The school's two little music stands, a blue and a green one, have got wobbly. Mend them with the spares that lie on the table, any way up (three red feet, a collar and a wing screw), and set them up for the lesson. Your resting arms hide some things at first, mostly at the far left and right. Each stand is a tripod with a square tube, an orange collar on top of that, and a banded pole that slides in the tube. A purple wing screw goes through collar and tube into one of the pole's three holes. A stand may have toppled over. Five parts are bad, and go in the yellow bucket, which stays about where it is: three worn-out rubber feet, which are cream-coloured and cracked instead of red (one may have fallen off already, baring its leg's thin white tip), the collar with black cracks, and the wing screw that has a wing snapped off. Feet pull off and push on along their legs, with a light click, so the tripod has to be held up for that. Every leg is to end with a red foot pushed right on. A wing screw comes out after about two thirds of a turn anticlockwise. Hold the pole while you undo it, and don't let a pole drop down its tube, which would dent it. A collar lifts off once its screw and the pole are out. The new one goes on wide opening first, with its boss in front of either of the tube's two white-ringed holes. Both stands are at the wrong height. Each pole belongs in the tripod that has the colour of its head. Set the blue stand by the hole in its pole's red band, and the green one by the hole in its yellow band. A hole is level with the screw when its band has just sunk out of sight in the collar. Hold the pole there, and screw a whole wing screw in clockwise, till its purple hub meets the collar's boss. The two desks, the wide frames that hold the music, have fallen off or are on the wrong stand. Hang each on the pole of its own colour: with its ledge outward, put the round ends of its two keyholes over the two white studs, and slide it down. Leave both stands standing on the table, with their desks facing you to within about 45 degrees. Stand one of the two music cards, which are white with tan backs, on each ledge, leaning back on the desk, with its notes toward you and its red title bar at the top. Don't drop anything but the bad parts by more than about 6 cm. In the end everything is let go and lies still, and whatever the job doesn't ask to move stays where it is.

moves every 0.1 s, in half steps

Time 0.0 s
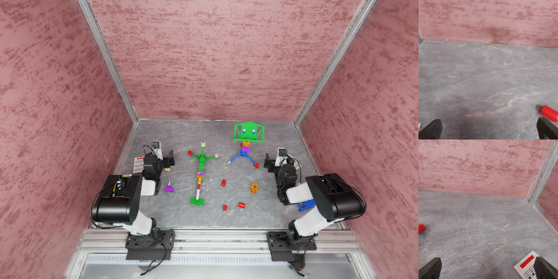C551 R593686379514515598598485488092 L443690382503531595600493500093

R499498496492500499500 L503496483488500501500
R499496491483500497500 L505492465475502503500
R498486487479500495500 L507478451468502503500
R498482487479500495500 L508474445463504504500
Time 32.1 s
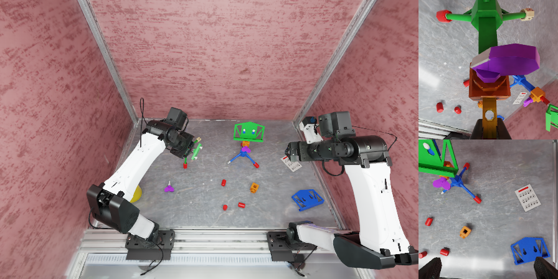C551 R587633345497584555600499508092 L485656360541586530541453578012

L516460481463500441490
L517456483462500439490
L519452482462500436490
L522450482463500433490
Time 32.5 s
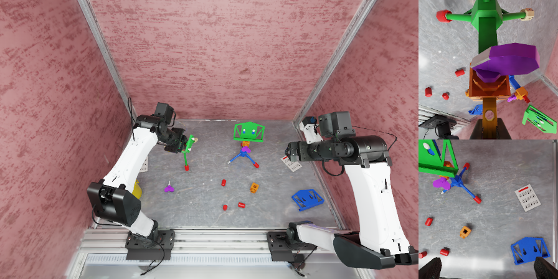C551 R587633345497584555600499508092 L479654364551582526524457587012

L524448478463500431490
L526448482462498429490
L526446484464498428490
L527454496464496428490
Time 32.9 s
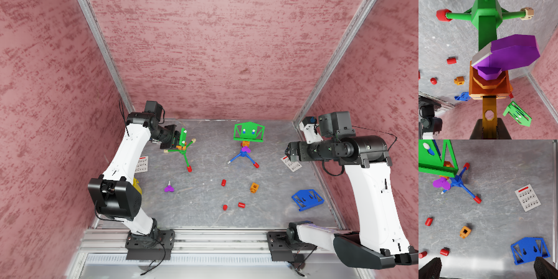C551 R587633345497584555600499508092 L475652367561575524507464593012

L526460506462494429490
L531478520461494434490
L534490527463494441490
L538494527465494444490
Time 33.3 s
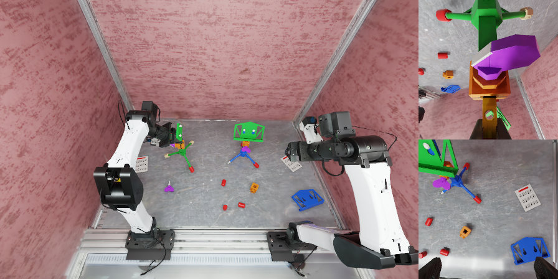C551 R587633345497584555600499508092 L472658374566572522493476597012

L540490518469496446490
L541480510473498448490
L542472504474500450490
L543466499477502450490
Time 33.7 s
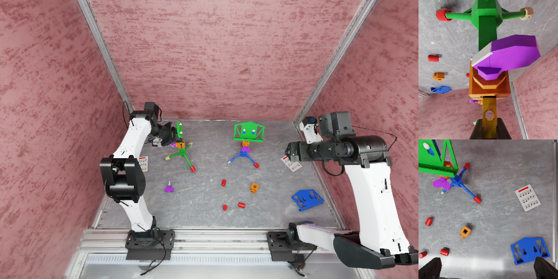C551 R587633345497584555600499508092 L471663381566572522486483598012

L544466493477504450490
L544466486477504450490
L544466483477506450490
L543466482478506452490
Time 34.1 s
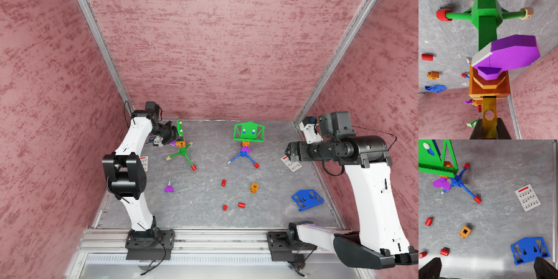C551 R587633345497584555600499508092 L471665384566572522482486597012

L543468482477506453490
L542470480477506453490
L543468477478508455490
L542468473479508453490
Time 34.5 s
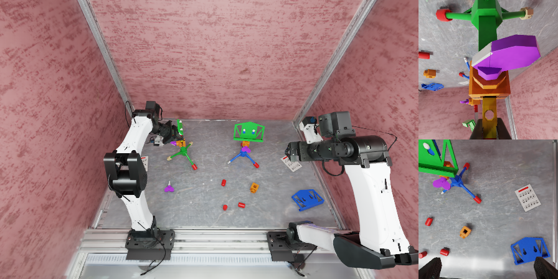C551 R587633345497584555600499508092 L471665385567571522480488597012

L542466470480510455490
L542466470482510457490
L541466468482510457490
L541466468482510457490
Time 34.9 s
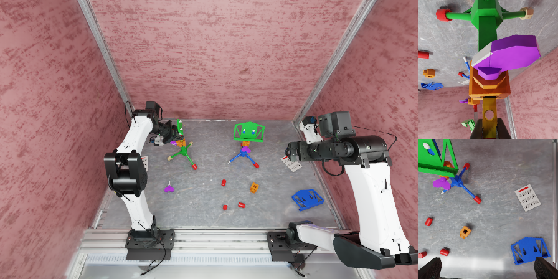C551 R587633345497584555600499508092 L471666386567571522480489597012

L541466468482510457490
L543464467483510458490
L543462467485510462490
L538462471489510464490
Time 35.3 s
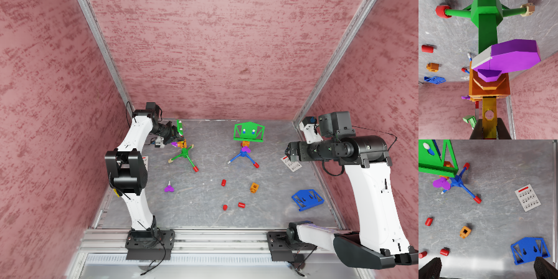C551 R587633345497584555600499508092 L472666384571568518480495598012

L535462477492508469490
L533462484496508471490
L527466490500506476490
L523472494501506477490
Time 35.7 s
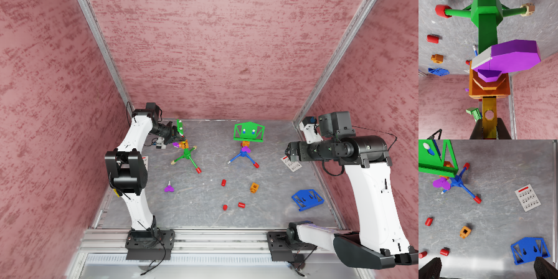C551 R587633345497584555600499508092 L474664383575564515481499598012

L519478496502504482490
L517482496501504484490
L512488496502502489490
L508492497500502493490
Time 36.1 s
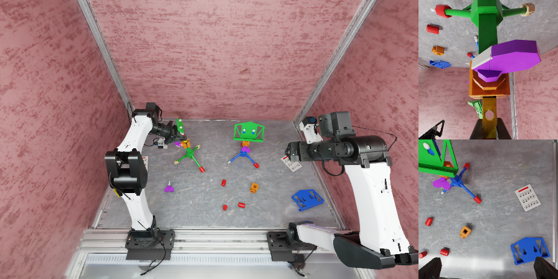C551 R587633345497584555600499508092 L476661382579559514482500598012

L504496499
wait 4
L497510500499500508490
L497518500499498513490
L496524501498498518490
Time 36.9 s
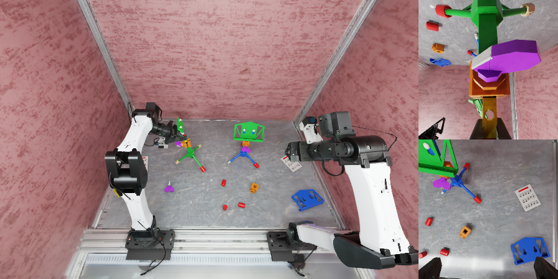C551 R587633345497584555600499508092 L476661382580558514483500598012

L494530502497498524490
L492534503498496528490
L490536503496496530490
L486534505498494528490
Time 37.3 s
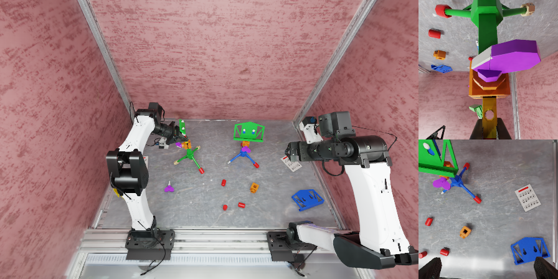C551 R587633345497584555600499508092 L477663382576564513484499599012

L485528506499496523490
L485524506499496520490
L485520506500496517490
L486518505499496516490
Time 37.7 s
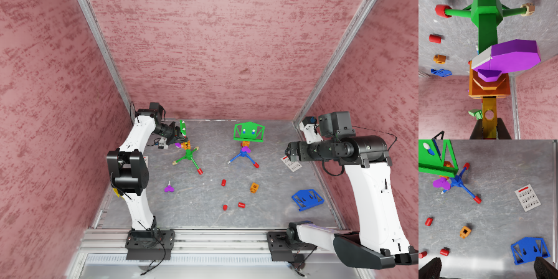C551 R587633345497584555600499508092 L477664382574566513483499599012

L486518505500496514490
L487518506500496514490
L489516505499496513490
L491512504500496510490
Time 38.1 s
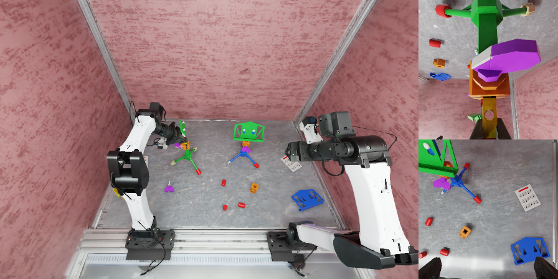C551 R587633345497584555600499508092 L476666382571569514482499598012

L492508503500498507490
L495506503
hold
hold
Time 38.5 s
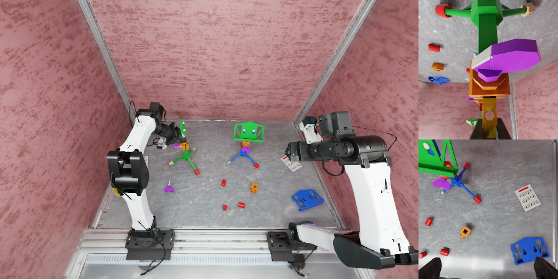C551 R587633345497584555600499508092 L475666382569570514481498598012

hold
hold
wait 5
R473506510510500503492 L502498499500500500523
R446514521520500503492 L502498499500500500523
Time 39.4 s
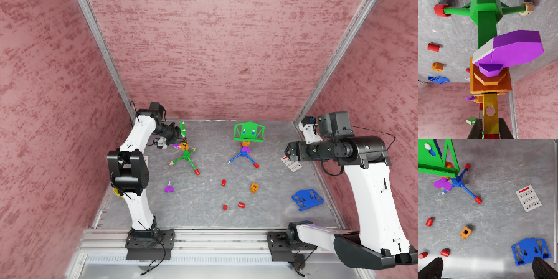C551 R585635345495583555600499510087 L475666383570569515482497598025

R429518528525500504495 L499500498500500500519
R428510536532506507491 L482500485493500505500
R431502544534512510492 L467490477490498507500
R431500544535514512500 L456480472487498506500
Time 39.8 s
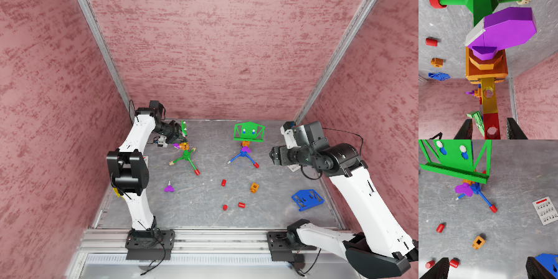C551 R571640348491578562599499516077 L475662383572568516483495598034

R430502542534514513492 L449474473493500507500
R429504538533514516492 L446474469497502510500
R428504534532514517495 L450476467501504512500
R454494528526514513500 L464488469500504510500
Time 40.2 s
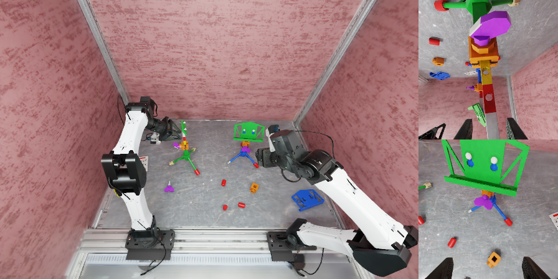C551 R558645351487570570599501516069 L469656382571568518483492598034

R452494529525512514491 L472492471503504510500
R443502530525510514491 L476492473505504511500
R424518527524506513495 L477490475509502513500
R444514525519508509500 L478498479505500511500
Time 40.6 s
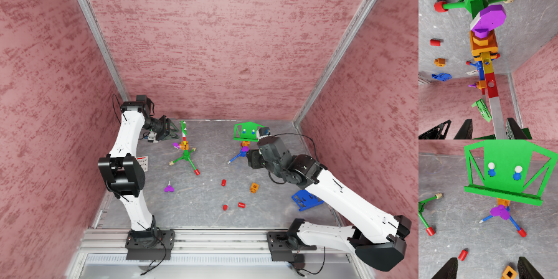C551 R548648353484564576598504517061 L467652380570568521485485598034

R445508526521508512492 L476502480505500511500
R441504527523510515492 L474508484506500513500
R424514524525506514500 L471508484508500514500
R415520526524506513494 L469498478514502517500
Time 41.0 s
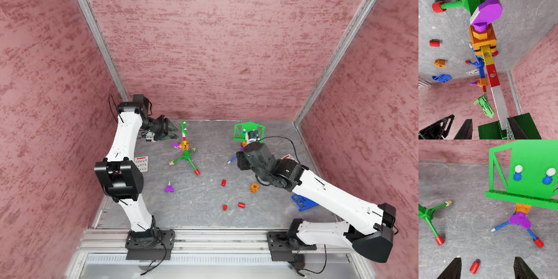C551 R537652355481557580598506518052 L466649378570567524487479597034

R418518529525506514494 L466492473521504519500
R420510529527508518500 L463488468523504523500
R420510529529508516500 L463490468525504524500
R420512529530508518500 L464492469526504526500
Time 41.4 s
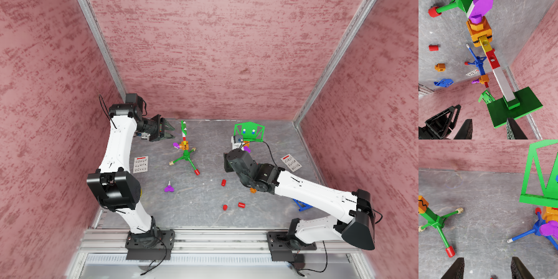C551 R524657358479549585598508520048 L464643373568567531491465593034

R423514530529508516500 L465498471525502524500
R427516532530510515500 L462500470526502526500
R427516535531510512500 L463500472526502526500
R430518532532510511500 L463500475524502527500
